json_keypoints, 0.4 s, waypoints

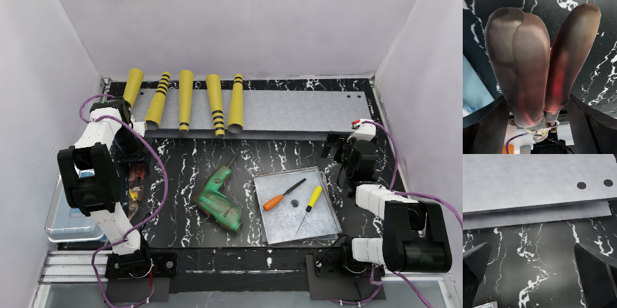R 364 -323 104, 95 -10 -31, -12 -99 -4, 90. L 276 338 84, -7 -9 -99, 3 -100 9, 60. Camera -174 33 940, 51 1 -86, 0 -100 -1
{"right": {"points": [250.6, -311.7, 141.0, 370.7, -268.7, 106.8, 357.8, -378.1, 101.8]}, "left": {"points": [283.8, 348.7, 202.9, 277.3, 297.6, 87.3, 274.6, 377.6, 80.0]}}

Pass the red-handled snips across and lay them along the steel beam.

{"right": {"points": [255.0, -279.9, 215.4, 378.0, -239.7, 188.7, 353.3, -340.6, 151.3]}, "left": {"points": [271.8, 351.1, 277.8, 294.6, 287.4, 176.8, 288.7, 322.5, 160.9]}}
